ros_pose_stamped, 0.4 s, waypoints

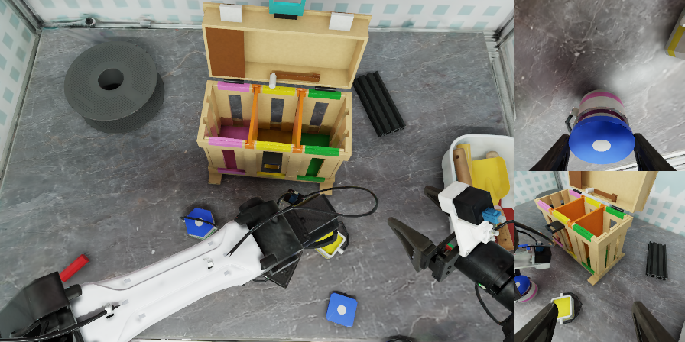R 251 -224 206, 71 57 -41, 63 -78 1, 72. L 189 -6 60, 0 2 -100, -44 -90 -1, 57. Camera 122 1 729, 33 2 -94, 3 -100 -1
right_pose: {position: {x: 0.2514, y: -0.2245, z: 0.2060}, orientation: {x: -0.791, y: -0.282, z: -0.513, w: 0.179}}
right_gripper: {position: 0.0722}
left_pose: {position: {x: 0.1889, y: -0.0058, z: 0.0595}, orientation: {x: -0.974, y: 0.226, z: 0.004, w: 0.008}}
left_gripper: {position: 0.0572}

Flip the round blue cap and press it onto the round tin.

right_pose: {position: {x: 0.2514, y: -0.2245, z: 0.2059}, orientation: {x: -0.791, y: -0.282, z: -0.512, w: 0.179}}
right_gripper: {position: 0.0731}
left_pose: {position: {x: 0.1896, y: -0.0076, z: 0.0483}, orientation: {x: -0.974, y: 0.226, z: -0.006, w: 0.001}}
left_gripper: {position: 0.0503}
